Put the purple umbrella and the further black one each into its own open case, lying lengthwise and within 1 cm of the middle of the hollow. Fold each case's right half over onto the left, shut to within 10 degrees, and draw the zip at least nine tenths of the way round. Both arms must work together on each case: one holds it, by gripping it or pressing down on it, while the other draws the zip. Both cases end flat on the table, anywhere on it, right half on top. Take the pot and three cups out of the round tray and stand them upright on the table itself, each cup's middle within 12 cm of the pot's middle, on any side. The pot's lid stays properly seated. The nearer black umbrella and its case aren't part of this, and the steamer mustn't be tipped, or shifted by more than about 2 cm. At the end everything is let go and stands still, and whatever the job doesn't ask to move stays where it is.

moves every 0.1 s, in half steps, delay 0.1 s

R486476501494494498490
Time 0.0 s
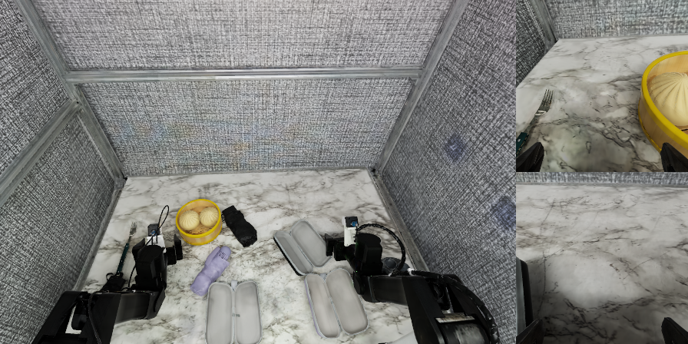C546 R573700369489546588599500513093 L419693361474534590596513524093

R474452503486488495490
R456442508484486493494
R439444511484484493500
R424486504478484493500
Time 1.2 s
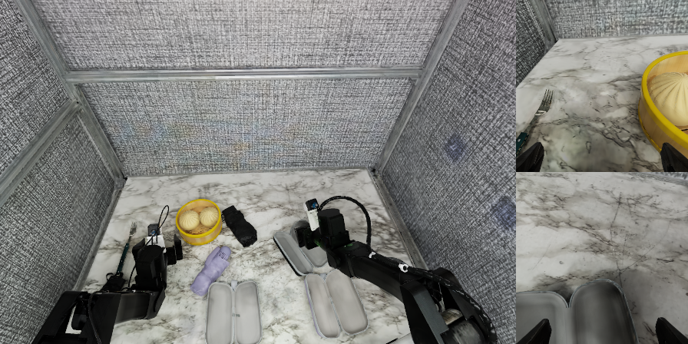C546 R543693373476563574594496534083 L419693361474534590596513524093

R419506516484494495500
R437502511488496497500
R439506509486496495500
R437506509484496495500
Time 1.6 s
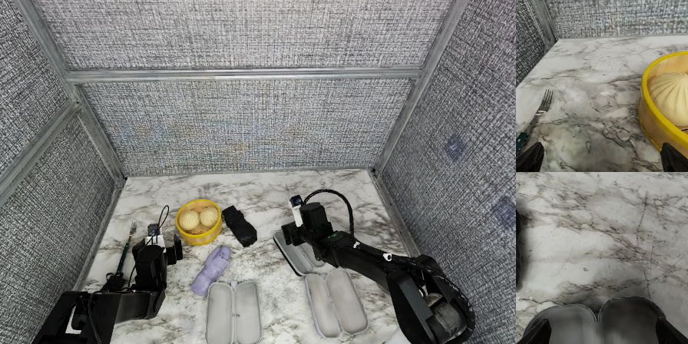C546 R532693374474568568592496539083 L419693361474534590596513524093

R417506514484494493500
R435504509488496495500
R438508505486496493500
R438512505484496493500
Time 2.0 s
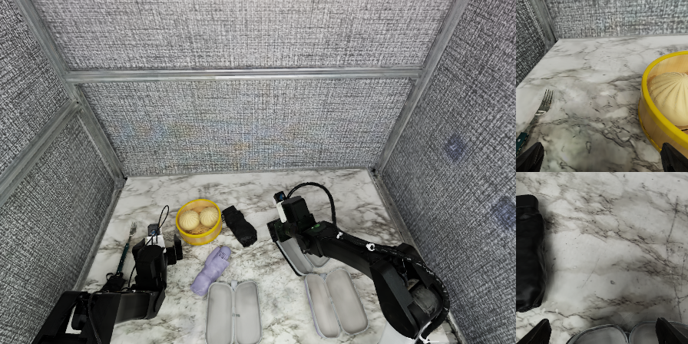C546 R520694376472572563590497544083 L419693361474534590596513524093

R419510512482494493500
R438508505486496495500
R438510503484494493500
R436514501482494491500
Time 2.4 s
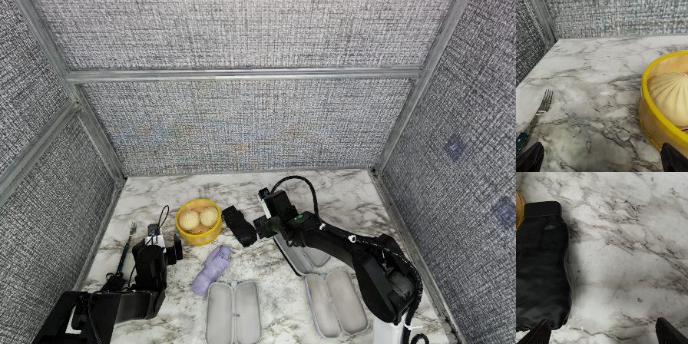C546 R509694379471576557588497548083 L419693361474534590596513524093

R422512506482492493500
R436514499484494493500
R450516492482494493500
R458516492484496493500
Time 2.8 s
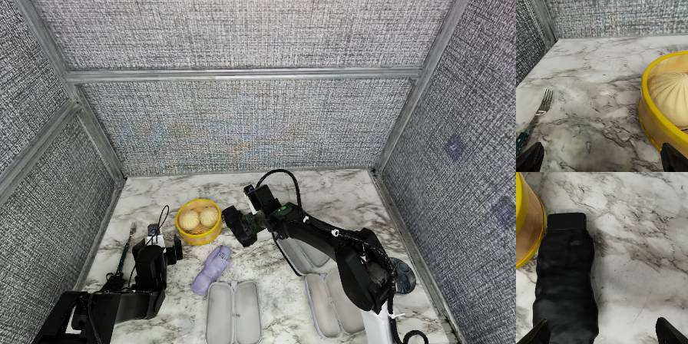C546 R498695381470580552585498552083 L419693361474534590596513524093

R458512496486496495500
R460514492486496495500
R466514490488496495500
R472514491488496497500
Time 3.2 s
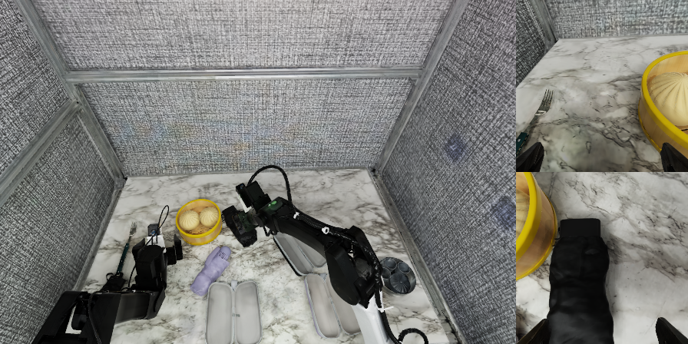C546 R492695382471583548584498554083 L419693361474534590596513524093

R476512491490498498500
R476512493490498498500
R474510493490498498500
R472510493490496498500
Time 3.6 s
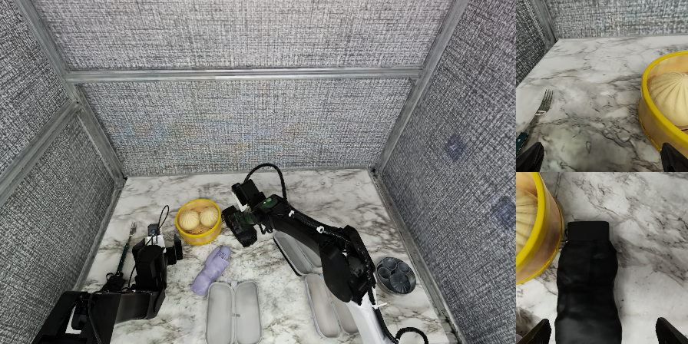C546 R489696382472584546584498555083 L419693361474534590596513524093

R478512491492498498500
R487512489492498498500
R491512488494498500500
R490510492
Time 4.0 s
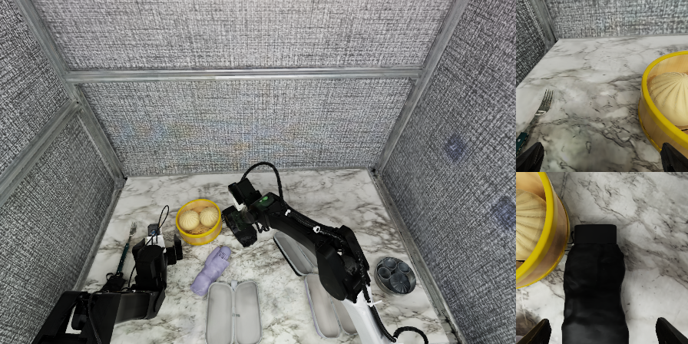C546 R487696382472585544583498556083 L419693361474534590596513524093

R490508494
R490508494
R492508494
R494506496
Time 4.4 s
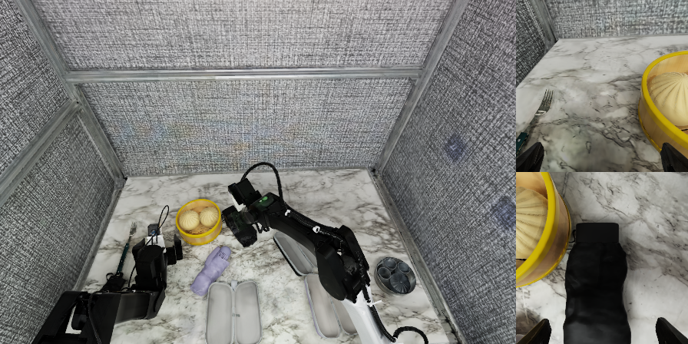C546 R487696382471586543583499556083 L419693361474534590596513524093

R496502498
hold
hold
hold
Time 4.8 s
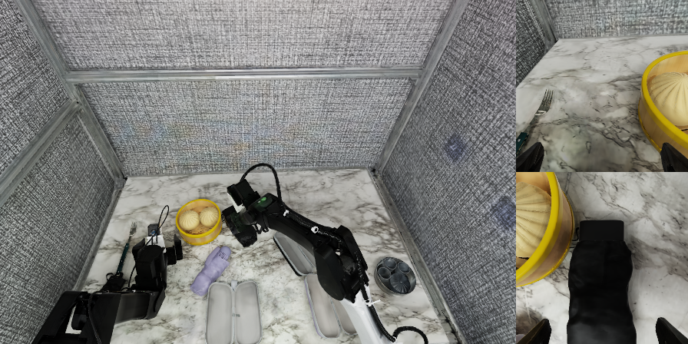C546 R486697381471586542583500556083 L419693361474534590596513524093

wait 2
R491510514
R483518527
R483536527
R493552516
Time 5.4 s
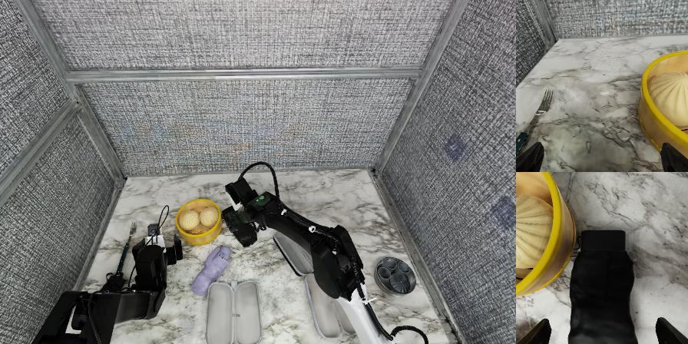C546 R484698384470585543583500556083 L419693361474534590596513524093

R504556504
R504548506
R504546504
R504542504
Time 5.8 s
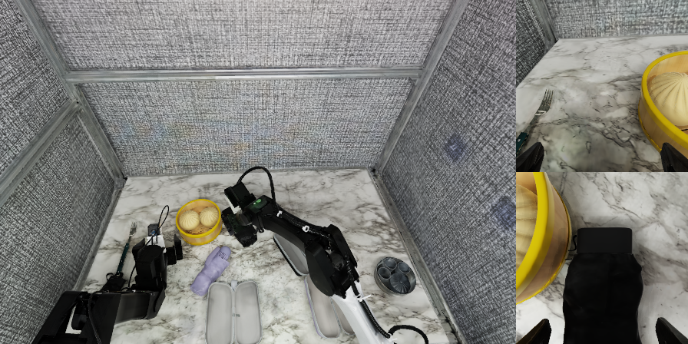C546 R483705385471586542583500556083 L419693361474534590596513524093

R504536504
R504532504
R504530504
R506534502
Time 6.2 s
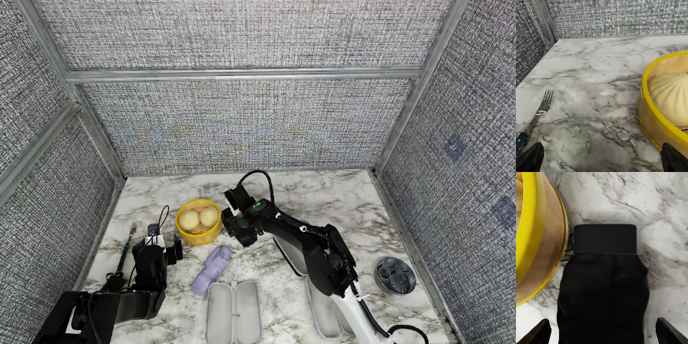C546 R483708385471586542583500556083 L419693361474534590596513524093

R508538500
R508536500
R508528500
R508520500
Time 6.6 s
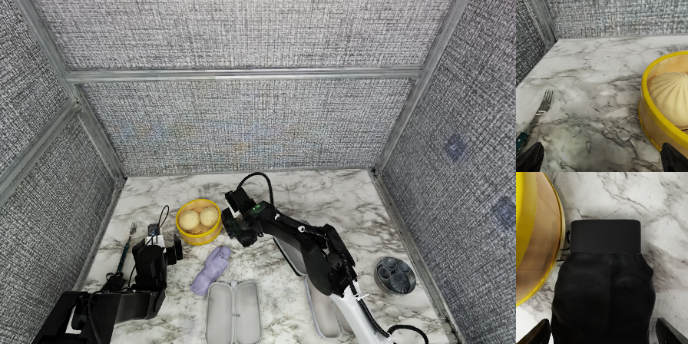C546 R483711385471586543583500556083 L419693361474534590596513524093

R508516500
R508516500
R508516500
R508514500
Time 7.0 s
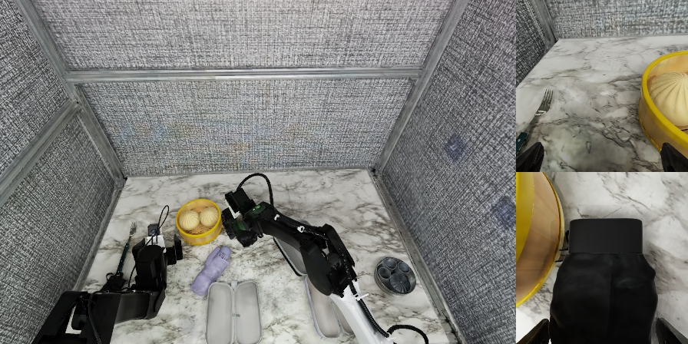C546 R483712385471586543583500556083 L419693361474534590596513524093

R506510500
R502504500
hold
hold
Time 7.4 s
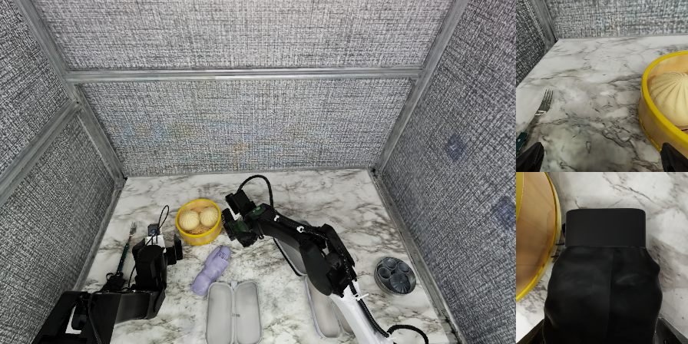C546 R483713384471586542583500557083 L419693361474534590596513524093

hold
R500500500500500498460
R500500500500500498460
R502500500500500498460
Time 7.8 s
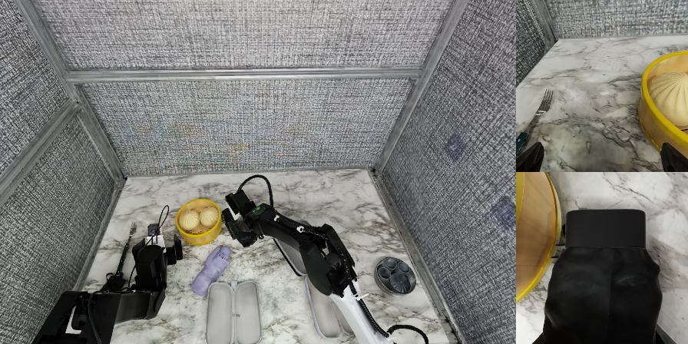C546 R483713385471586542583500556058 L419693361474534590596513524093

R502500502500500498460
R502500500500500498460
R500500500500500498460
hold
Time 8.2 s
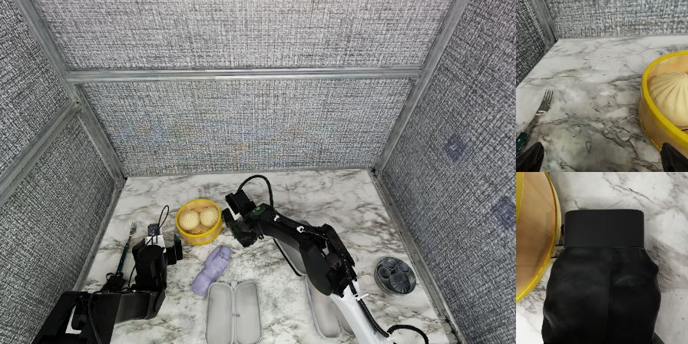C546 R483713385471586542582500557052 L419693361474534590596513524093

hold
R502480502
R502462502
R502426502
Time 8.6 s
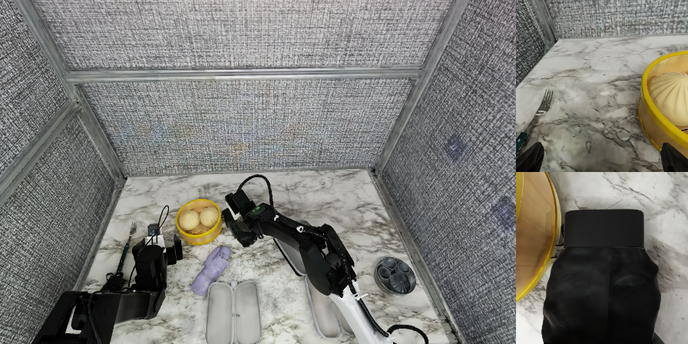C546 R483713384472587541582500557052 L419693361474534590596513524093

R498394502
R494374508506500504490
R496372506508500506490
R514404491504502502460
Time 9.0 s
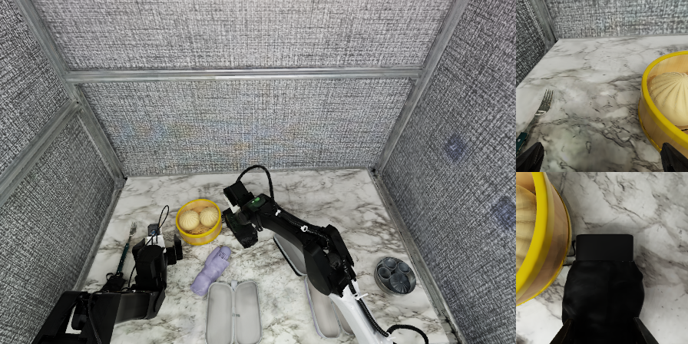C546 R482702385472587541582500557029 L419693361474534590596513524093

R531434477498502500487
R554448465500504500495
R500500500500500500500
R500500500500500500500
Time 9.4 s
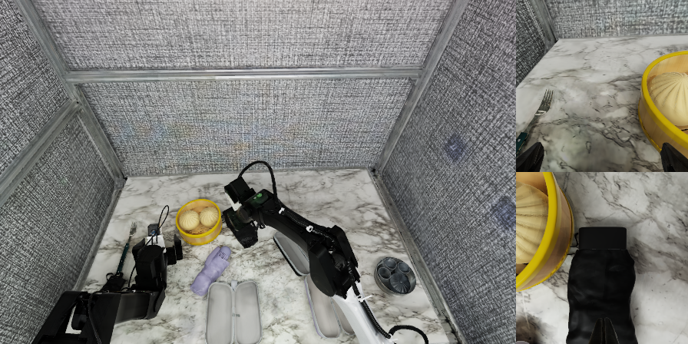C546 R486699382474589538582499557000 L419693361474534590596513524093

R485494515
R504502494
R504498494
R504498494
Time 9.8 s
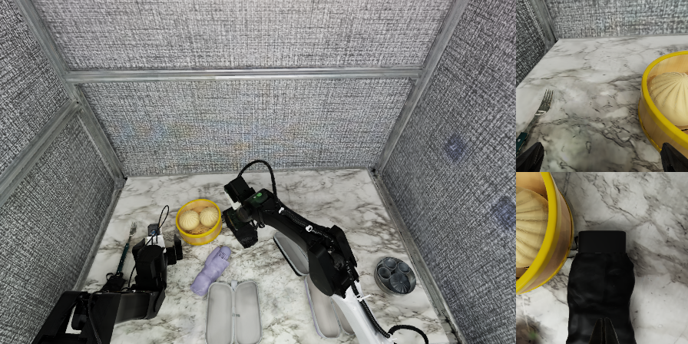C546 R484698383474588539582499557000 L419693361474534590596513524093

R504498494500500500540
R504498494500500500540
R504494496500500500540
R500484502502500502540
R498480504504500504536
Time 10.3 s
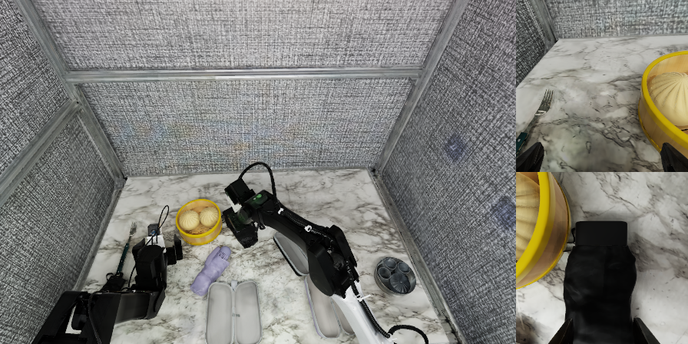C546 R485701382475589538582499557056 L419693361474534590596513524093

R496480504504500504517
R496480502
R496482502
R498482502
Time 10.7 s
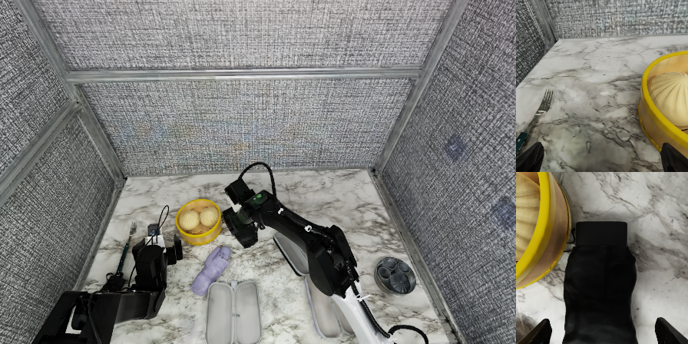C546 R485701382475589538582499557082 L419693361474534590596513524093

R498484502
R500492502
hold
R500506500
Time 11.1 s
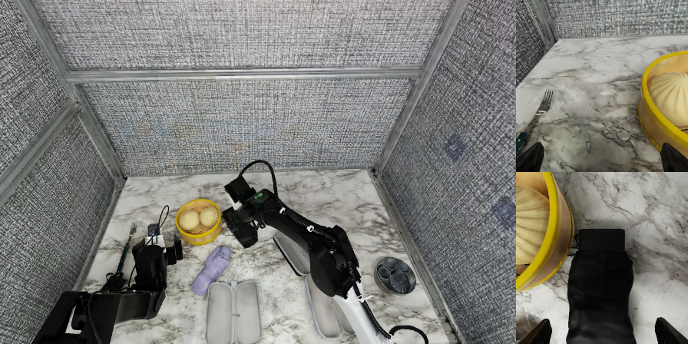C546 R485698383473588540582499557082 L419693361474534590596513524093

R500506498
R500526500502500502500
R500546502504500504500
R500542502
R494530510506500506500
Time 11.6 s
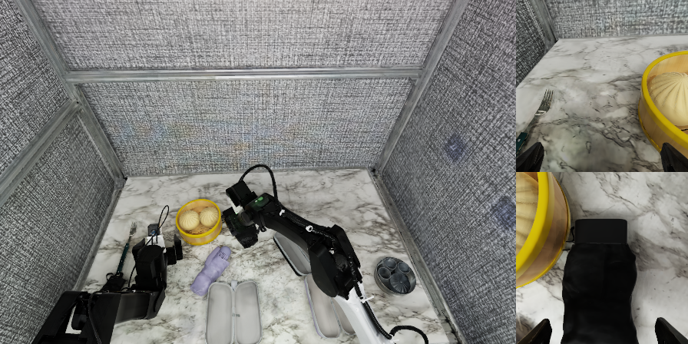C546 R486703382474588539582499557082 L419693361474534590596513524093

R489516515508500508500
R491520514508500506500
R494522510504500504500
R496514510
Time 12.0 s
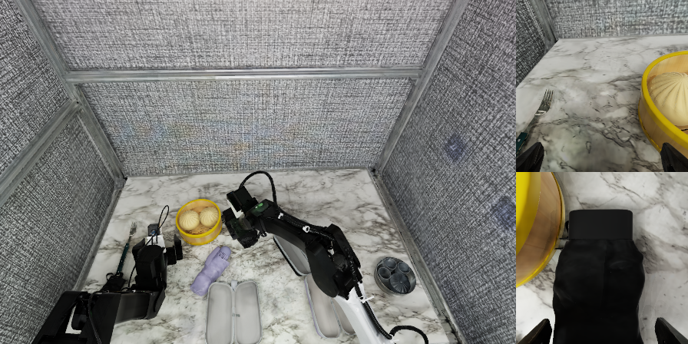C546 R486708382473587540582499557082 L419693361474534590596513524093

R496514508
R498522506
R500528502
R500530502
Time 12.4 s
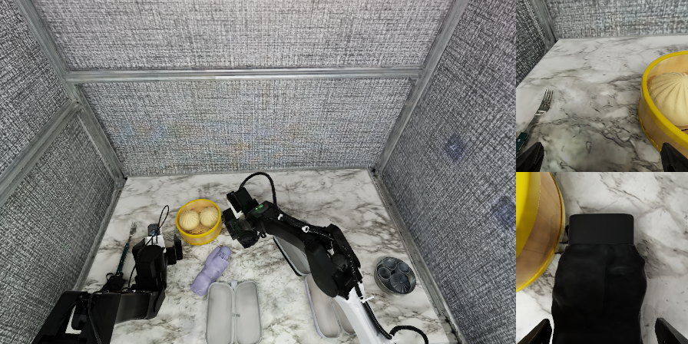C546 R485709383471586542582500557082 L419693361474534590596513524093

R500534502
R500532502
R500528502
R502528500
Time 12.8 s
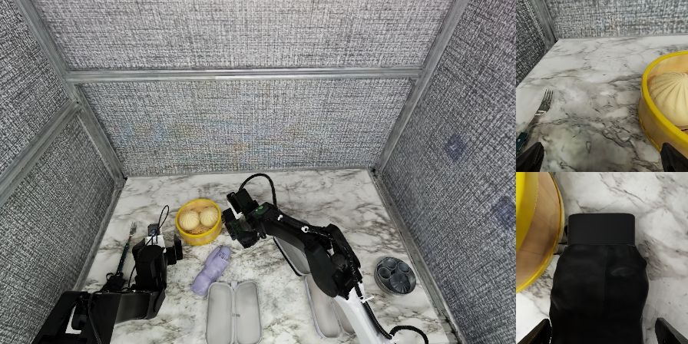C546 R485709383471586543582500557082 L419693361474534590596513524093

R502530500
R504530498
R504528498
R504528498
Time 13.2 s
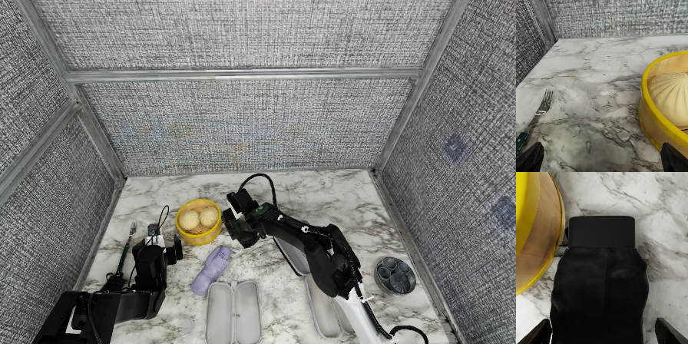C546 R485709383470585543582500557082 L419693361474534590596513524093

R504526498
R504518498
R502506500
hold
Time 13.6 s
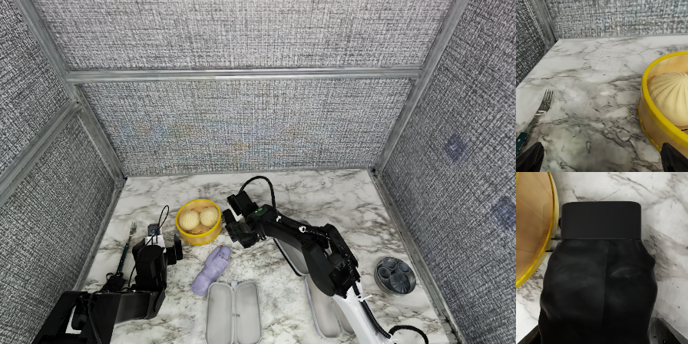C546 R485713383471586541582500557082 L419693361474534590596513524093

hold
R500496502
R500496500
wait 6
R498496500500500500460
R498496500502500500460
R498496500500500500460
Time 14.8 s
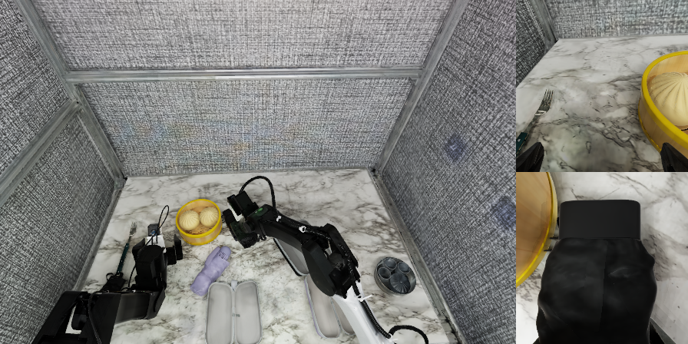C546 R485713383471587541582500557058 L419693361474534590596513524093

R500498502502502500460
R500496502502502500460
R500496502502502500460
hold
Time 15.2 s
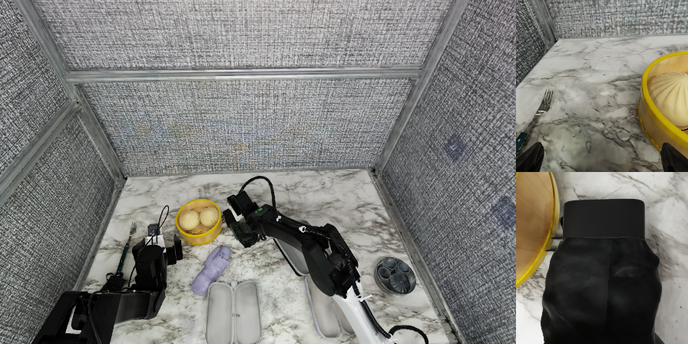C546 R485713383471587541582500557052 L419693361474534590596513524093

hold
R500478502
R500460502
R500426502
R500394502
R496370506
R494358508508500506490
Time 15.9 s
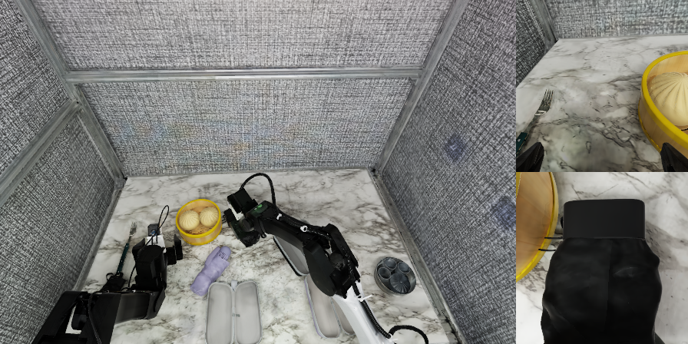C546 R486710382474588539582499557052 L419693361474534590596513524093

R504376500508500506490
R516394491506502506490
R541418476506502506490
R560434469508504506490
